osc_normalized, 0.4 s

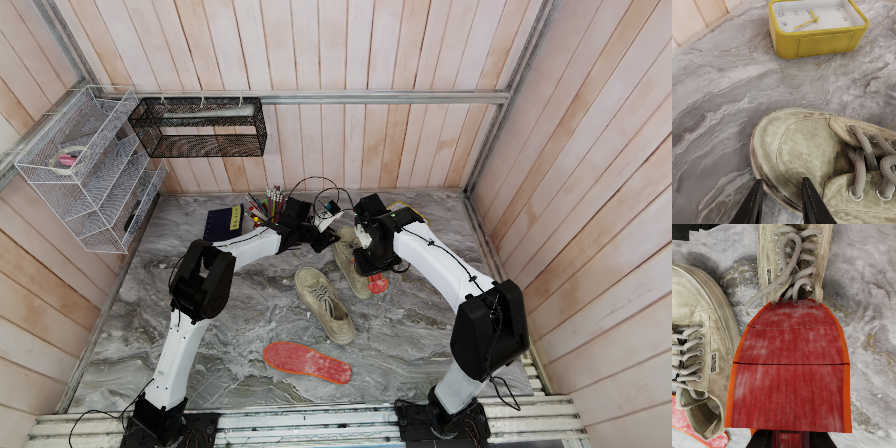R 322 -162 148, 23 9 -97, 30 -95 -2, 20. L 504 -73 57, 39 -70 -60, -86 -51 3, 30. Camera -134 -55 869, 64 -3 -76, -3 -100 0

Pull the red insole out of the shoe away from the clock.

[0.004, 0.003, 0.001, 0.002, 0.004, -0.002, 1.00, 0.000, 0.000, 0.003, 0.000, 0.003, 0.000, 0.36]
